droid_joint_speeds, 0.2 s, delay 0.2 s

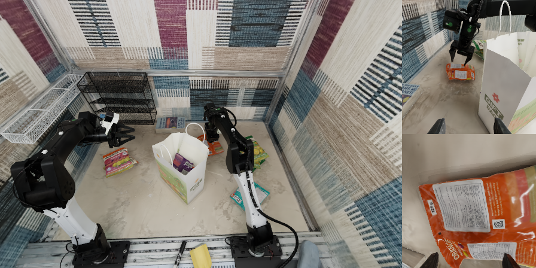R joints 16 147 145 -71 1 99, 540 -156 77, 27 7 -96, -96 -10 -27, 58. L joints 11 104 91 -61 78 74, 395 213 272, 24 -95 -20, -97 -24 1, 44. Camera -109 -69 807, 68 -3 -73, -4 -100 1

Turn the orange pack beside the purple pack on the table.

[-0.01, 0.00, -0.01, 0.01, -0.01, 0.00, 0.37, 0.00, 0.00, 0.00, 0.00, 0.00, 0.00, 0.51]
